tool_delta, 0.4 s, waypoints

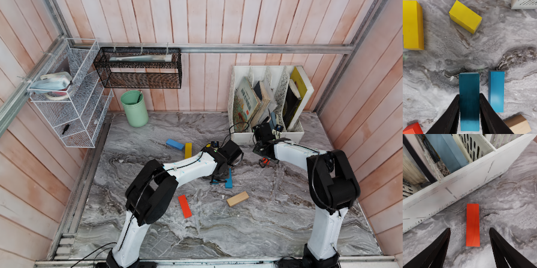R 304 831 581, 32 79 53, 85 1 -52, 64. L 60 835 474, 1 92 39, 100 -2 1, 29. Camera 886, 0 77 63, 100 0 0

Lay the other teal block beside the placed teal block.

R475504533499499500499 L486499530502497502490
